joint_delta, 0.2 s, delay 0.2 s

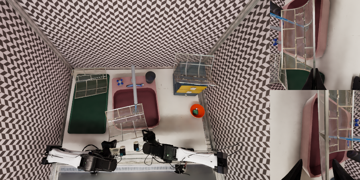R joints 79 65 48 -37 27 -36, 130 -31 171, 54 44 -72, 76 11 64, 51. L joints -100 39 45 -73 -41 -1, 91 159 192, 59 -40 -70, -80 -15 -59, 2. Camera 89 27 1150, 35 0 -94, -1 -100 0

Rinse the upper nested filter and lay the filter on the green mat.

R526465535413517523501 L504500493476494496498
